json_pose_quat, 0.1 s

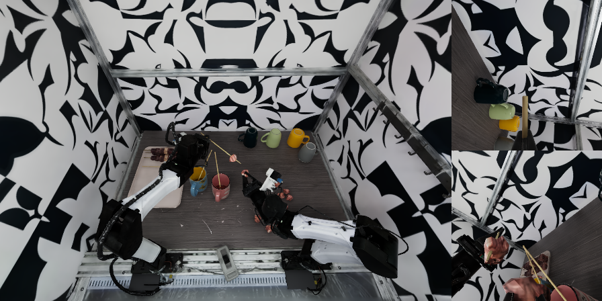R 271 -56 246, 92 38 2, 24 -52 -82, 17. L 445 105 280, 91 -33 -25, 20 -18 96, 3. Camera -128 41 909, 62 -2 -78, -2 -100 1
{"right": {"position": [0.271, -0.056, 0.246], "rotation": [0.449, -0.670, 0.195, -0.558], "gripper": 0.017}, "left": {"position": [0.445, 0.105, 0.280], "rotation": [0.482, 0.672, 0.420, 0.375], "gripper": 0.003}}

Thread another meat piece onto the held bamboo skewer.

{"right": {"position": [0.272, -0.059, 0.279], "rotation": [0.499, -0.593, 0.246, -0.582], "gripper": 0.014}, "left": {"rotation": [0.482, 0.671, 0.420, 0.374], "gripper": 0.000}}
